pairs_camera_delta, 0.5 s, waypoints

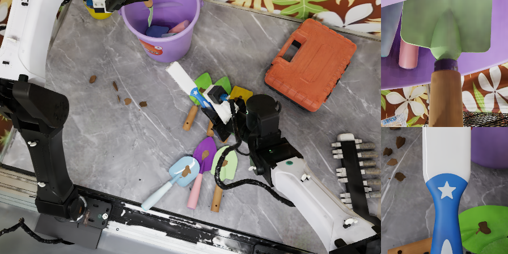R 47 -53 670, -65 -44 62, 66 -73 17, 22. L -110 -320 602, 75 -9 66, -12 -99 0, 21. Camera 756, 0 -22 -98

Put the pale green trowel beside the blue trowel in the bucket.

R: position x=+2 y=-1 z=-12 rotation rx=+1.0 ry=+0.0 rz=-0.2 grip=-22 | L: position x=+2 y=+6 z=+46 rotation rx=-4.0 ry=-4.6 rz=+0.3 grip=+21
